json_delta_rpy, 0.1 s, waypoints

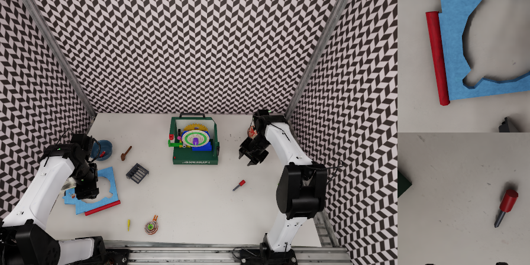R 342 -246 145, 3 26 -96, -64 -74 -22, 40. L 212 345 158, 4 13 -99, 94 34 8, 67. Camera -109 -52 870, 64 0 -77, 0 -100 0

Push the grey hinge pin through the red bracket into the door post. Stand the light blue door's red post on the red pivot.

{"right": {"position": {"x": -13.8, "y": -10.1, "z": -19.6}, "rotation": {"roll": -2.4, "pitch": 6.5, "yaw": -4.0}, "grip": 0.43}, "left": {"position": {"x": -14.6, "y": 9.1, "z": 4.3}, "rotation": {"roll": -2.0, "pitch": 2.5, "yaw": 1.2}, "grip": 0.72}}
